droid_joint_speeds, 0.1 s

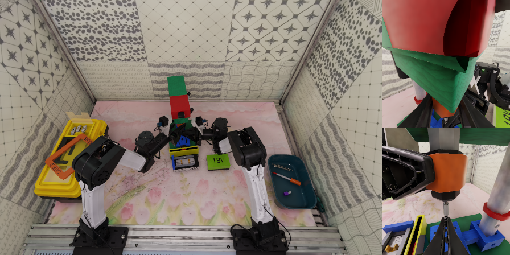R joints 18 140 74 67 -71 2, 434 3 102, 3 100 1, 100 -3 -2, 5. L joints -31 116 48 75 12 0, 431 14 184, 74 -67 11, -67 -74 0, 41. Camera -120 -50 883, 60 2 -80, 2 -100 0

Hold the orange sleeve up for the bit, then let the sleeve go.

[0.00, -0.05, 0.02, -0.07, -0.03, 0.00, 1.00, 0.00, 0.00, 0.00, 0.00, 0.00, 0.00, 1.00]
